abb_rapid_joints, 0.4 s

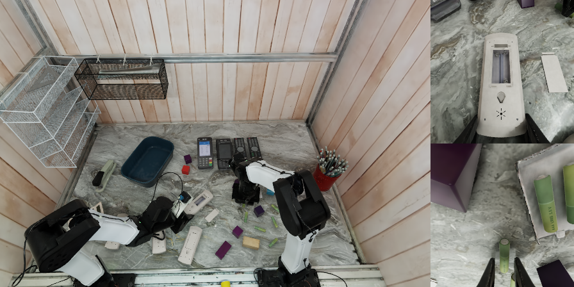R joints 23 103 63 -51 0 35, 276 -184 17, -3 1 -100, -20 -98 0, 22. L joints -46 92 23 30 1 0, 244 43 16, 51 -57 -64, -74 -67 0, 48. Camera -138 -68 891, 64 -1 -77, -2 -100 -1
T_ROB_R: MoveAbsJ [23.2,103.1,63.0,-50.8,-0.4,34.8], vmax, fine, tool0;
T_ROB_R: g_MoveTo 22.0;
T_ROB_L: MoveAbsJ [-46.2,91.8,22.6,29.9,0.8,0.3], vmax, fine, tool0;
T_ROB_L: g_MoveTo 48.4;

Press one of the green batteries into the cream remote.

T_ROB_R: MoveAbsJ [23.2,103.1,62.6,-50.5,-0.4,34.8], vmax, fine, tool0;
T_ROB_R: g_MoveTo 21.6;
T_ROB_L: MoveAbsJ [-46.2,91.8,22.6,29.8,0.8,0.3], vmax, fine, tool0;
T_ROB_L: g_MoveTo 41.2;
